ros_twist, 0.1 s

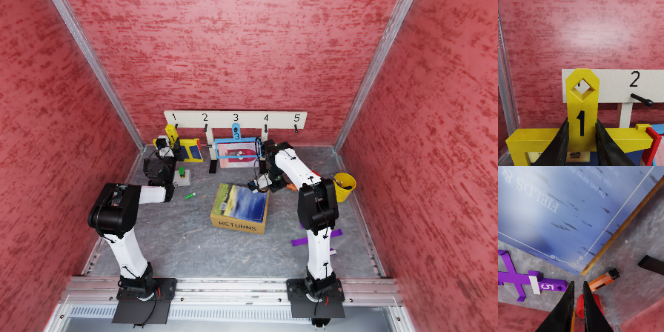R 370 -169 116, 0 -1 -100, 94 34 0, 10. L 523 264 263, 97 -2 26, -2 -100 0, 34. Camera -125 -63 881, 63 0 -77, 1 -100 0

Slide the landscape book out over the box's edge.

right_twist: {linear: {x: 0.000, y: 0.000, z: 0.000}, angular: {x: 0.00, y: 0.00, z: 0.00}}
right_gripper: {position: 0.010}
left_twist: {linear: {x: 0.008, y: -0.002, z: -0.041}, angular: {x: 0.00, y: 0.00, z: 0.00}}
left_gripper: {position: 0.000}
